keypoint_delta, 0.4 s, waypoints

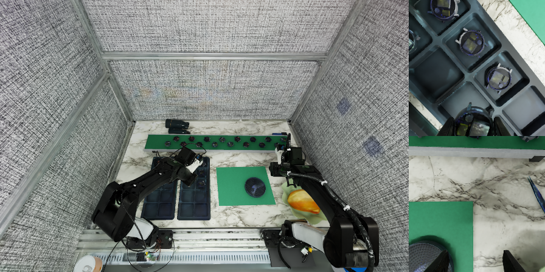R 370 770 430, 0 84 55, 100 0 1, 52. L -64 802 390, 25 94 25, 76 -2 -65, 36. Camera 885, 0 77 64, 100 -1 0

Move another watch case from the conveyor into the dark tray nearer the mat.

R500500500496500500505500500 L550509429496497511515495502
